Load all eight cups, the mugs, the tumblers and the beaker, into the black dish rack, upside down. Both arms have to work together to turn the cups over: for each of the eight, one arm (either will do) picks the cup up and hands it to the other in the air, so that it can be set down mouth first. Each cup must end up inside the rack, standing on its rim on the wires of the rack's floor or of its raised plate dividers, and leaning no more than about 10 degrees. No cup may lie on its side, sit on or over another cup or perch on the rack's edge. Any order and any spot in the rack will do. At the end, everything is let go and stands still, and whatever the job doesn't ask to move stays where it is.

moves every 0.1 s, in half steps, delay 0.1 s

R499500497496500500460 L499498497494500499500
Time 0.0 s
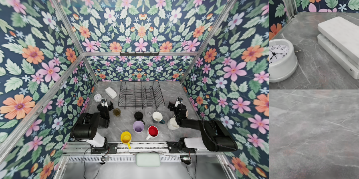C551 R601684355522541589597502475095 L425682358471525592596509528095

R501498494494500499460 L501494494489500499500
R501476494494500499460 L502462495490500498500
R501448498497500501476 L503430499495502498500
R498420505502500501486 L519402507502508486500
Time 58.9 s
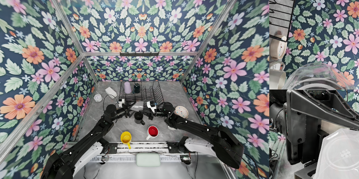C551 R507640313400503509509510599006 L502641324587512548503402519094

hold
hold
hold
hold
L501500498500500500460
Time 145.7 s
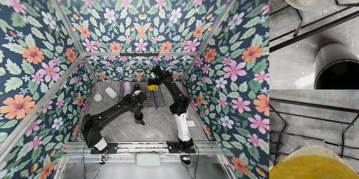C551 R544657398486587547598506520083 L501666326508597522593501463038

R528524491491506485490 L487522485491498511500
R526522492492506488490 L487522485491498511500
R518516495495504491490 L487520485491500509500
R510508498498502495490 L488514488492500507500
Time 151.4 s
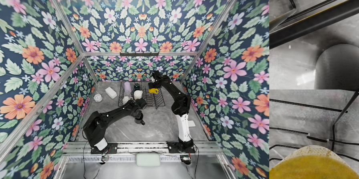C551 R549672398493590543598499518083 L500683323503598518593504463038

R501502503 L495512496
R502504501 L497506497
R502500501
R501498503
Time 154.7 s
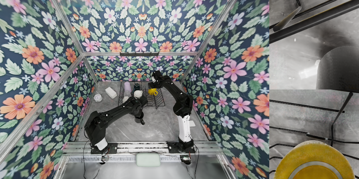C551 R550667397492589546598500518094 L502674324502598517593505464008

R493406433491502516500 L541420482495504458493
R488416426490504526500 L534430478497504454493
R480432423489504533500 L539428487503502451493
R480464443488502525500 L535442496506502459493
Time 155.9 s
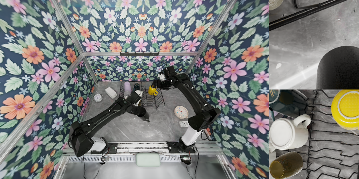C551 R546638370461581543592538512094 L507661321541589517587466465008

R471494458494502541500 L553424524517504439493
R471482452494502546500 L554416527518504436493
R467478447498502552500 L558406531521506430493
R468486426494500557500 L552404530522504422493
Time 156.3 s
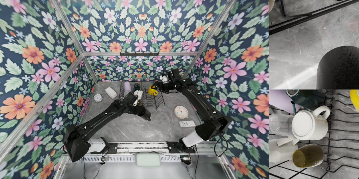C551 R544636359446572543582557508094 L509661322557580520581451467008

R469478420494500561500 L550396530524506419493
R467470423498498563500 L550386530528508416493
R469474424497498565500 L552376530532510416493
R471476425495496564500 L546368530535510415493
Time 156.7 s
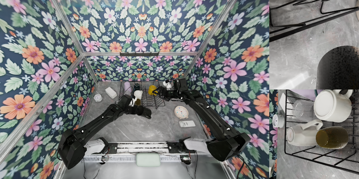C551 R542634344430556543564577505094 L509661324572565524569434471008

R475476425493494563500 L541360525537512414493
R478472424493492563500 L534354522537512414493
R480476451496492547500 L532358517537514429493
R484476449494490546500 L525352512540514432493
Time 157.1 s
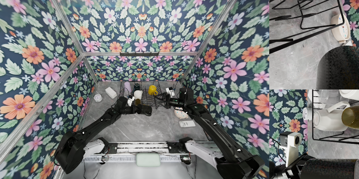C551 R541632332418538543544590502094 L510659327584547528554421472008

R487478446495490548500 L519350507542514431493
R491488432493490549500 L509358504542514433493
R493484444494490541500 L506366501540514441493
R491476456496490538500 L505364498542514447493
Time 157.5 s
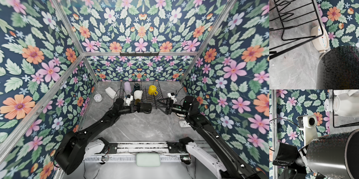C551 R541630322411521541523597501094 L510655328591529531538412471008

R489484466496490533500 L504370495542514451493
R491496467495492531500 L502380492540514455493
R492496470496492527500 L501390494537512458493
R493494481498494519500 L503398493536512466493
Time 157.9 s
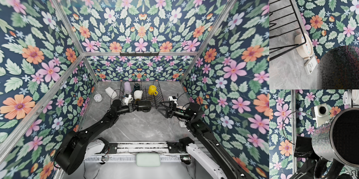C551 R541628317409507540507600500094 L509649329594515531525409467008

R485500493497494512500 L502408495533510471493
R480506500497494507500 L501416494533510476493
R476518504496492505500 L500424496531508477493
R478524510495496502500 L500430496530508478493
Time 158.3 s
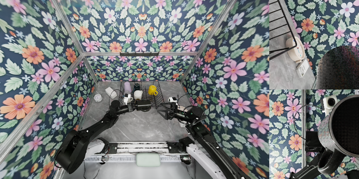C551 R539625313407500537501600502094 L509647329595508531519408465008

R479524512 L497430497530506478493
R482522510 L498428495530506478493
R489518510 L500426496531506481493
R493520510 L502426496531508481493
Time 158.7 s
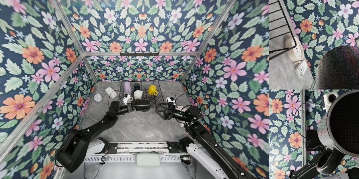C551 R537626313406500535500600501094 L509647329595507531518408466008

R495518511 L502426496532508482493
R494518508 L502426496532508484493
R494520508 L502426495532506484493
R494520508 L504430495530506483493
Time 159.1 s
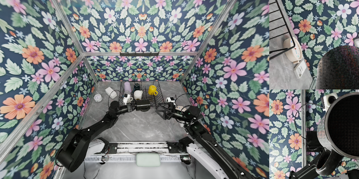C551 R537626314407500536500600501094 L508647329595506530517408465008

R495516506 L503432497529504485493
R497506503 L503440499526502487493
L501452503520500489493
L500462504517500492493
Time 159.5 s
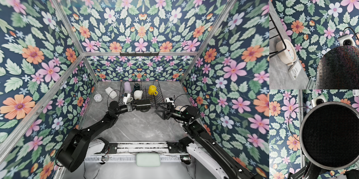C551 R536628315407501536500600499094 L509642328596500528512410459008

L499474502511498494493
L499488502
hold
hold
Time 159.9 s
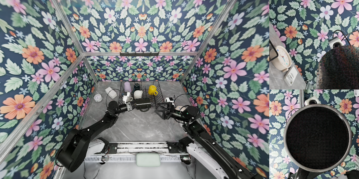C551 R536628315407500536500600500094 L509638328596495527509412452008

L499504502
L499504502
L499504502
L499504502
L499504502
L499504502
L500504500
L500504500
L500504500
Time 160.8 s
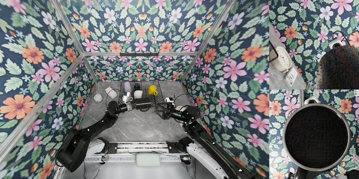C551 R536628315407500536500600500094 L509638328596494528509412452008

L500504500
L500504500
hold
hold
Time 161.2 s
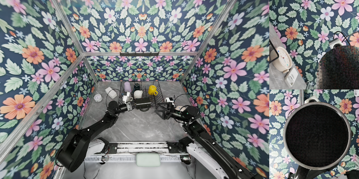C551 R536628315407500536500600500094 L509638329596495528509412453008

hold
hold
hold
R484502506499500502500
R470500513501504503500
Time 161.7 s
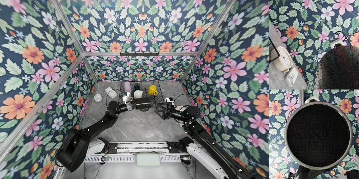C551 R536628315407500536500600500094 L509638329596495528509412453008

R453500520502504505500
R446494530505506504500
R449484538508506506500
R457472542510506507500
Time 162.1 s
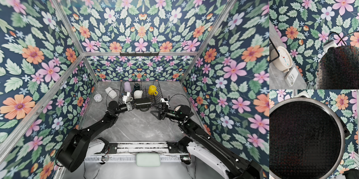C551 R526635317406505533503600493094 L509638329596495529510412453008

R472458538514506508500
R477454531514504508500 L505496489503506499493
R481460531512506508500 L506494487503508499493
R480464528510504507500 L506494487503508499493
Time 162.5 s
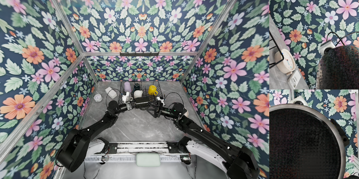C551 R522634321406504534502600495095 L508639331595496532512411455008

R484468526508504506500 L505494489503506499493
R490472522508504506500 L505492489503506499493
R491474520506504505500 L503492493503504497493
R491476520506502505500 L499492497
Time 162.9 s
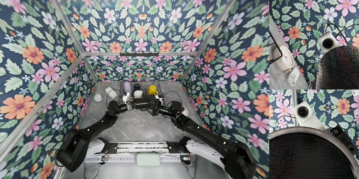C551 R519633323406502534501600496095 L509639329596497529511411455008

R488478521505502502500 L498492499
R489480519 L499494502
R493484516 L499494502
R494486513 L498496504
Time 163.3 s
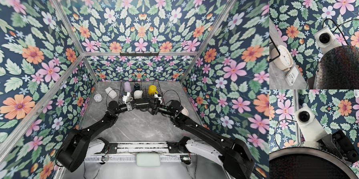C551 R518632325406501534500600497095 L509638329596496528509412454008

R495488511
R496488509
R498490510
R498490510
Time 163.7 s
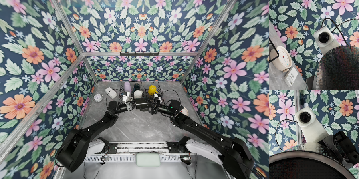C551 R518631325406501534500600498095 L509638329596495528509412453008

R498492508 L498504504
R499494506 L498504504
R501498503 L498508504
L498508504
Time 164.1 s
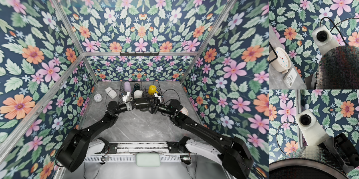C551 R517630326406500535500600498095 L509637329596494528508413452008

L499508502
L499508502
L499508502
L499508502
L500508500
L500508500
L500508500
L499508502
L500506500
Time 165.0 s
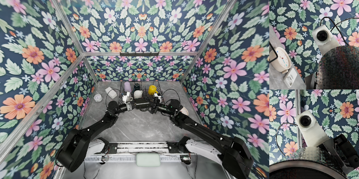C551 R517631326406501535500600498095 L509637329596494528508412453008

L500506500
R501496498 L500506500
R501496498 L499504502
R499494497 L500504500
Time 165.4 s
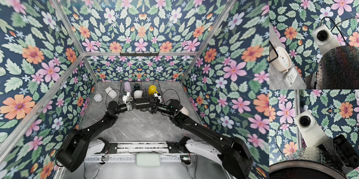C551 R517631326406501535501600498095 L509638329596494528509412453008

R499494497
R499494497
R500494500
R501494498499500502460
R501494498499500502460
R499500497500498500460 L501496503
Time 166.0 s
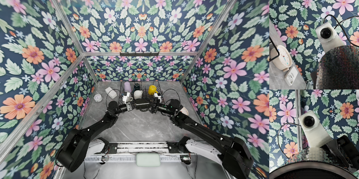C551 R517630327406501535500600498082 L509639328596495528509412454008

R501500498500498500460 L501496503
R501500498500498500460 L499496502
L499496502502500501530
L499496502502500501530
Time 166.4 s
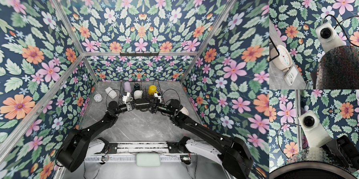C551 R517631327406501535500600498082 L509638328596495528509412454012

R499496497 L501498503502500501521
R498484499506500505490
R500480500508500506490
R500480500508500506490 L501504503
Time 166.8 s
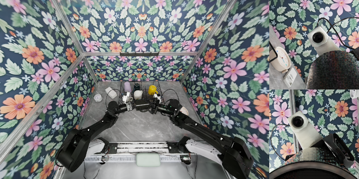C551 R517633326406505535503600494082 L509637328596494528508412453036

R500480500508500506490 L472506494497502503500
R500482500506500505490 L444510488497506503500
R501502512503504493490 L435510483497506503500
R504524524498508479490 L445522477492508503500
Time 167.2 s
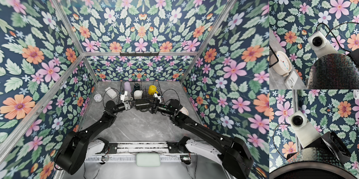C551 R517631326406502535501600497082 L501634330595492531509415449036

R509538539495512463490 L446530478488508503500
R513546554494516451490 L436532486488502503500
R523548561493518444490 L426528499488494503500
R528554559492518441490 L428526502488490501500
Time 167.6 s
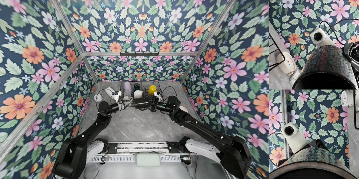C551 R518634331409514538515599497082 L492635330594493533511414450036

R532560554488516440490 L430526508488486501500
R537562550487516437490 L431530512487484499500
R541560545487514437490 L429530516487480499500
R545556540487512437490 L430530519487480499500
